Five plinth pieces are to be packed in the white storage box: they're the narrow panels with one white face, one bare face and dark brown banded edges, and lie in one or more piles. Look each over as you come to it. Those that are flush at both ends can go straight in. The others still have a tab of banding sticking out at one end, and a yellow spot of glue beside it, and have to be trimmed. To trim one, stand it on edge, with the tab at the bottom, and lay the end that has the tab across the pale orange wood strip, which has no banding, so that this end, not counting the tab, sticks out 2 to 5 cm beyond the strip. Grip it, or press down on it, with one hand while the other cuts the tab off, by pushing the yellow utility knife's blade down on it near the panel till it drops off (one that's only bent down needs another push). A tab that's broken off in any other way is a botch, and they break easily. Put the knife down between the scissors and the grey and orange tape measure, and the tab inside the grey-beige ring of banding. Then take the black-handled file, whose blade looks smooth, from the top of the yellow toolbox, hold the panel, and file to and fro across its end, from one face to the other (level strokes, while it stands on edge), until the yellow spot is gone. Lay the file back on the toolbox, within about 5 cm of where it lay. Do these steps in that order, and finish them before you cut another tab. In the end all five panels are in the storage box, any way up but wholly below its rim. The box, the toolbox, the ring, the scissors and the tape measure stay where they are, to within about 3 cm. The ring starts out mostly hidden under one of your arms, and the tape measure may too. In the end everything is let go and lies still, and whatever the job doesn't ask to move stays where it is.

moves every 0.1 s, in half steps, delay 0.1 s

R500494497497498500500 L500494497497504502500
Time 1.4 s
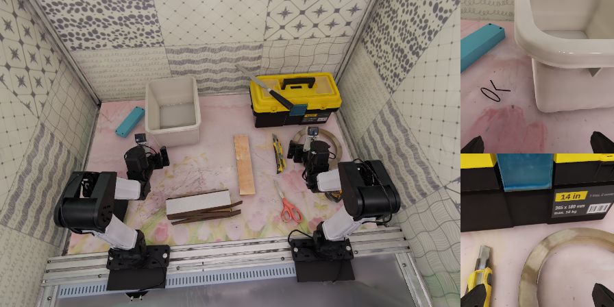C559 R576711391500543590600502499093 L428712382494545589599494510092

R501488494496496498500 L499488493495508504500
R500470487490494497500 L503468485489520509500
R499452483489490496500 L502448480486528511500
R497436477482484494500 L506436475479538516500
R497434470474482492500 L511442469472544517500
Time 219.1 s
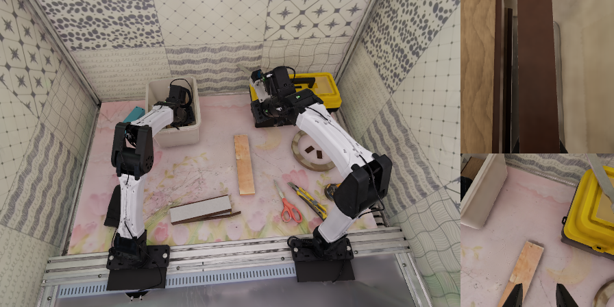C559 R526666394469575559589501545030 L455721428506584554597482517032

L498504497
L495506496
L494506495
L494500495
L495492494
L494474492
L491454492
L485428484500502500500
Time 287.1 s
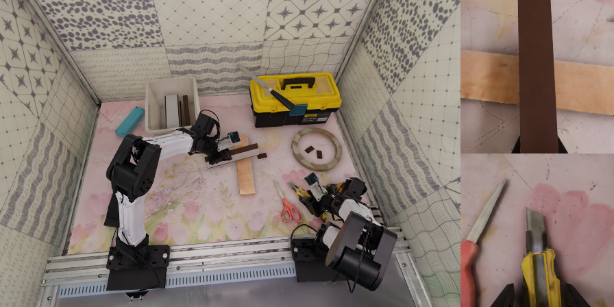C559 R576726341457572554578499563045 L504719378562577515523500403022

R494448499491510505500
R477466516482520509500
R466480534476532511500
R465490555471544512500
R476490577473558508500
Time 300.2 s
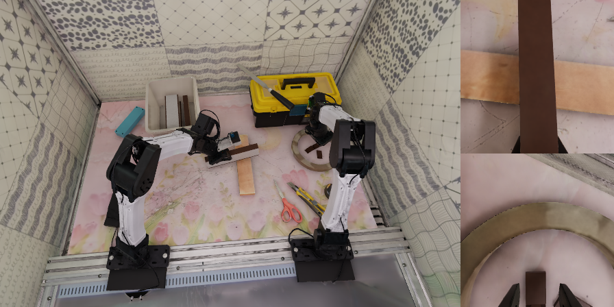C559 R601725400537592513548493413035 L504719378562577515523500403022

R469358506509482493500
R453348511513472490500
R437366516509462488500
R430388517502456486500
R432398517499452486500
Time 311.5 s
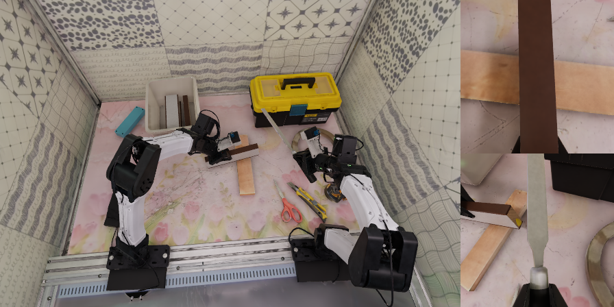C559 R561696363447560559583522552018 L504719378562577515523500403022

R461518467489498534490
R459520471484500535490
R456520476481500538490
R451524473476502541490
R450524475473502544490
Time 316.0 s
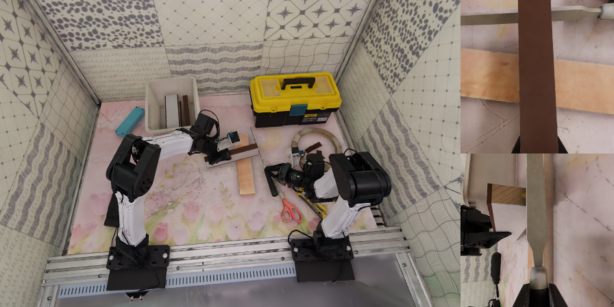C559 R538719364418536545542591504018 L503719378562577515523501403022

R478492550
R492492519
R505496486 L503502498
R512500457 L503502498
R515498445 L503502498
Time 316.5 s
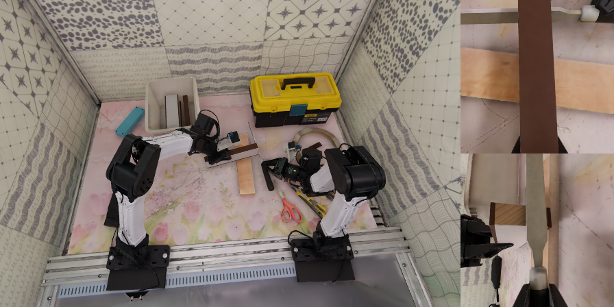C559 R536719367418535545542591504018 L503719378562577515523501403022

R506494478498500507490
R494492515500498513490
R486490541501496512490
R483488554502498509490
R494480522505498506490
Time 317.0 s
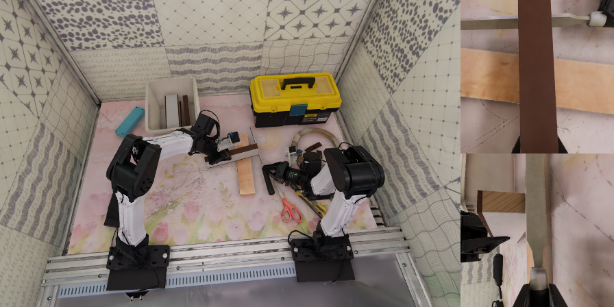C559 R536720368417534544539592503018 L504720378562577516523501403022

R505484486
R511494456 L499502496
R513494442
R502490476504496495490
R491488512509494485490
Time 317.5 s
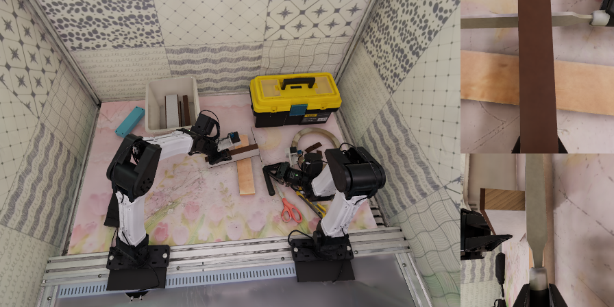C559 R537720363417534544539592501018 L504720378563576515522501403022

R486486541510496487490
R484488551508498491490
R495494516504500495490
R509502483
R515508458
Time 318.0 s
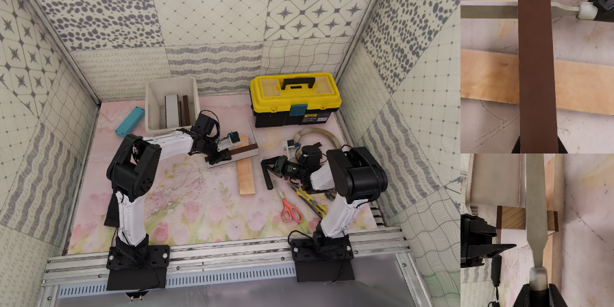C559 R536718369417535544543590507018 L504720378562577515523500403022

R518506445
R506502475496498505490
R495500509497498512490
R488496537497498512490
R485492549497498510490
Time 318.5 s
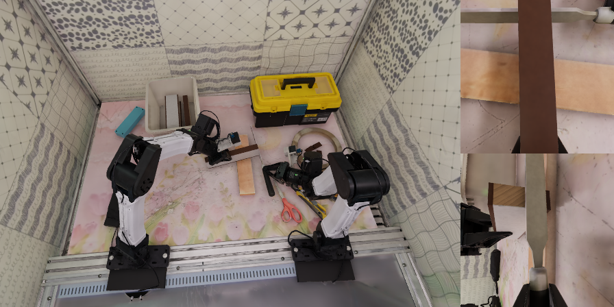C559 R536721366417536542541591504017 L504720378562577515523500403022

R496484521502500506490
R506486488
R514498456
R517496446
R523486464503502500490
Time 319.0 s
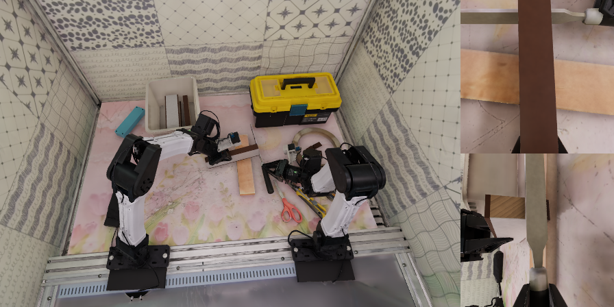C559 R537720364416535541540592503017 L504720378562577515523500403022

R533480487506506498490
R532468505508506497490
R527468509503506498490
R518472504
R513478497
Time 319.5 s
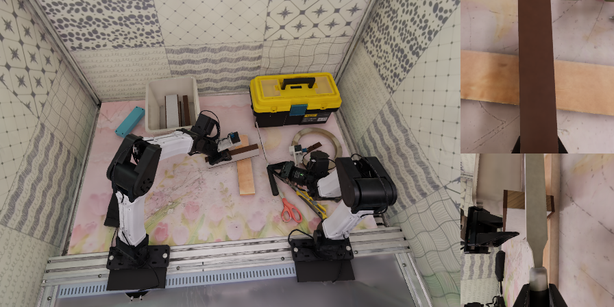C559 R541715364417534545540591506017 L504720378563577515523501403022

R511482491
R509484488
R510486487
R509488485
R509488483
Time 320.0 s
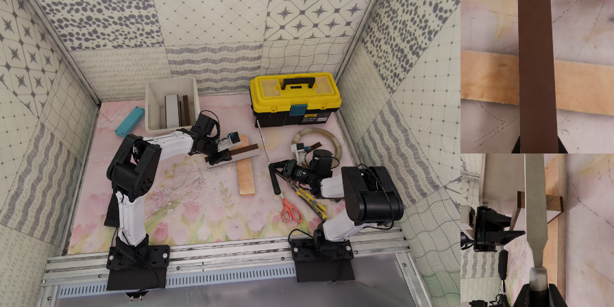C559 R542711363417534545540591506017 L504720378563577515523501403022

R508492484
R507498487
R508504491
R508506494
R508504494
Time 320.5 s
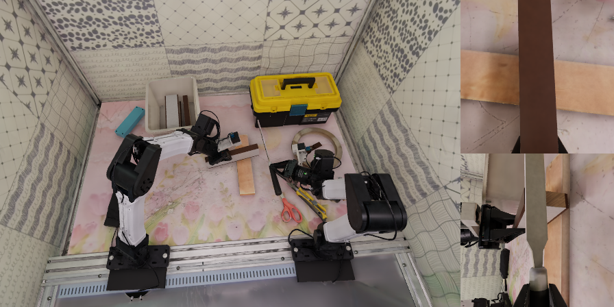C559 R542710361417534544541591506017 L504720378563577515523501403022

R505502496
hold
hold
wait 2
R510492490
R518484481
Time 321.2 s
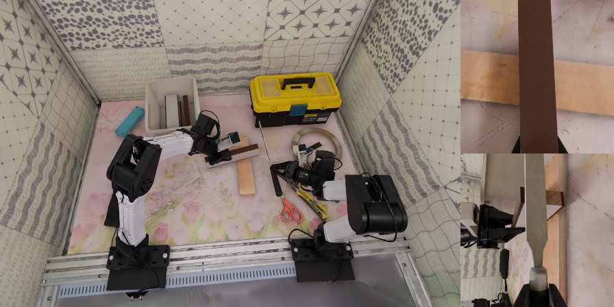C559 R543710360418534545541591504017 L504720378563577515523501403022

R533468471506498495490
R540460464508492491490
R539462472514488482490
R530464487519484472490
R522472496523480467490 L500494500
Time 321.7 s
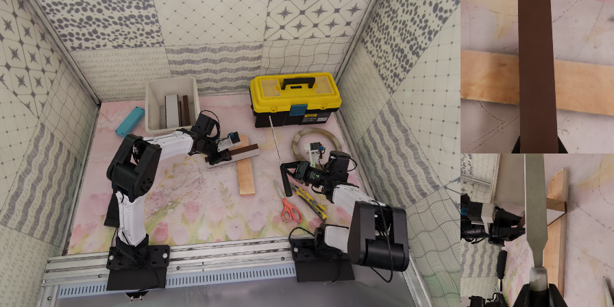C559 R552701358421535550548586515017 L504720378563577515523500403022

R520476497525480463490 L500488500
R522478503528484461490 L500472500
R525478509534486459490 L501454502
R526476523534490456490 L504426499500494500490
R530474538536492455490 L510400500503488498490
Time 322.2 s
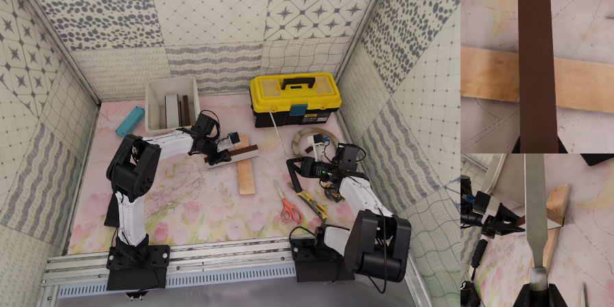C559 R556695360425543550563568537017 L503718377562578513523498403022

R527470558532496453490 L513384500504480499490
R525470572530498454490 L513382500503474500490
R520480565519500462490 L507408502501474502490
R518484572516502462490 L487422513498470504490
R520482581515502461490 L467428523496466505490
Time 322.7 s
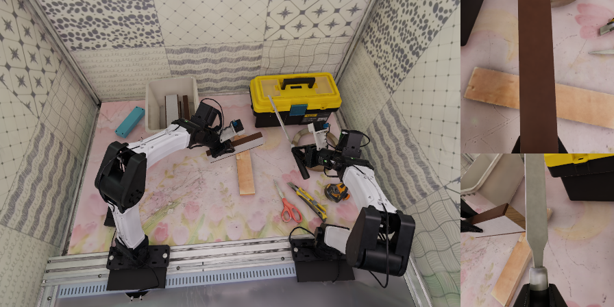C559 R560690370435550557576544548017 L506699376561576520534498406022

R517480578515502463490 L464434528498466507490
R521478572512504463490 L454428538501466504490
R520480565510504461490 L441426548501466504490
R520478565509502460490 L432428556501466504490
R522478561509500460490 L426430558502464506490
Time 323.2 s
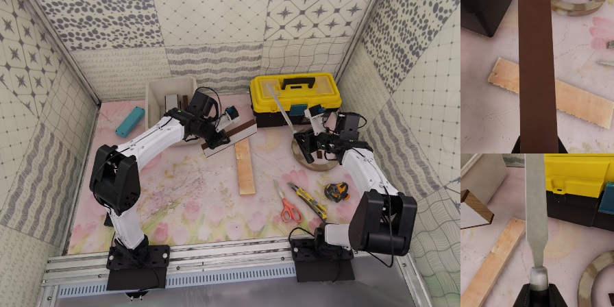C559 R563685384446558562583522552017 L499688382555579528551495414022

R525478552509500460490 L426436555502466506490
R526480543506500459490 L427444549501468507490
R524476537508500458490 L422454553499466506490
R524474537508498458490 L420466557498466507490
R523474533508498461490 L425482556496468508490
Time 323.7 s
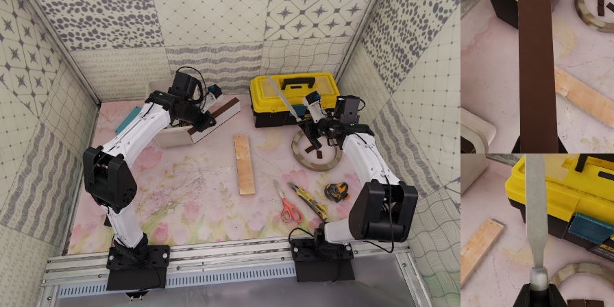C559 R567679391459564566584498554017 L486676391549579539567495425022

R512476541506498465490 L424498559495466509490
R500476548504498466490 L423510560495466509490
R492478552502498470490 L426514558495468509490
R480482562500502477490 L429512558496468508490
R469486567498504484490 L433508557498470507490
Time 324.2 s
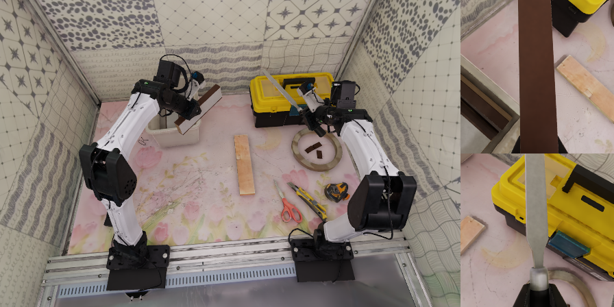C559 R567673400468567567580481557017 L472674401539581544579495439022

R458488576496504488490 L435506556498470507490
R470494556497506492490 L450508544498476507490
R470494556495508494490 L452510543498476507490
R466494560495510496490 L452510540498476507490
R452488578495510496490 L446510547498472507490
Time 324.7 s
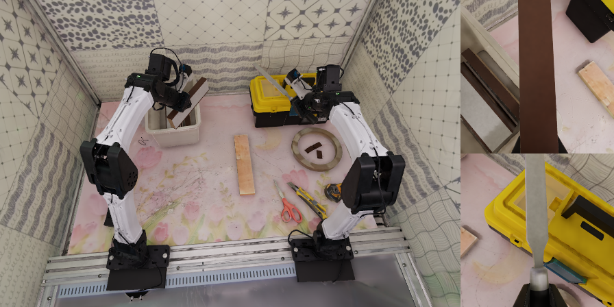C559 R559671411471570565578478558017 L464674407533582547587494451022

R460496562496508498490 L449510542499474508490
R463506560492510496490 L448512543499470508490
R463512560488510494490 L446514545499468508490
R463510560489508493490 L449512545499468508490
R462526552487506493490 L444516549499462508490
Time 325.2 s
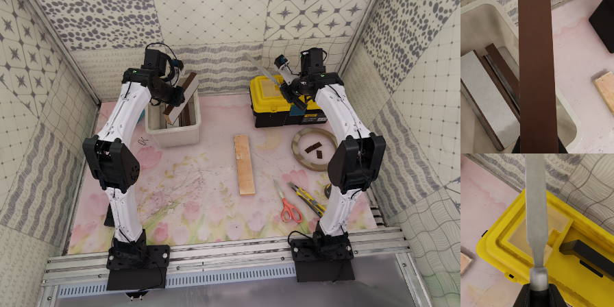C559 R550669425472571564578477559017 L457674414524583550593494465022

R468540540480506490490 L443520547497458510490
R479536529484508492490 L453518537499466508490
R486544521485508491490 L451522535497464510490
R491550507484508492490 L450524534497460510490
R493536513489506493490 L457520533500466510490
